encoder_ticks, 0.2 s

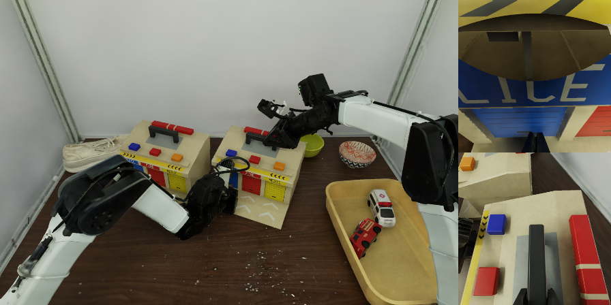R joints 22 127 114 -37 -33 -33, 497 -106 171, 30 69 -66, 92 -40 0, 14. L joints -47 139 76 43 -20 -7, 453 2 27, 85 -40 -33, -43 -90 0, 0. Camera -177 16 669, 78 -1 -63, -1 -100 0
2293,3498,3341,1632,1674,1676,14,1516,3626,2907,2534,1822,1963,0

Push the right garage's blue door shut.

2279,3499,3350,1627,1672,1681,0,1505,3555,2848,2528,1814,1959,0
